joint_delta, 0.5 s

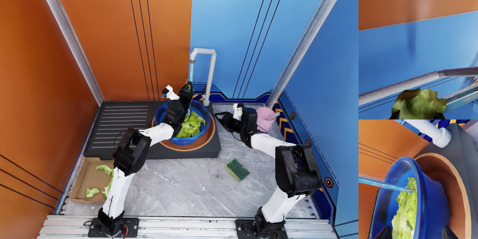R joints 6 101 58 17 -30 48, 479 -170 169, 73 58 -36, 5 -58 -82, 51. L joints -33 129 94 54 -14 -78, 563 -11 315, 90 -30 31, -34 -3 94, 32. Camera -121 31 860, 65 1 -76, 1 -100 0

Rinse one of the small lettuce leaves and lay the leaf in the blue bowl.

R500500500500500500501 L484607629664430331498
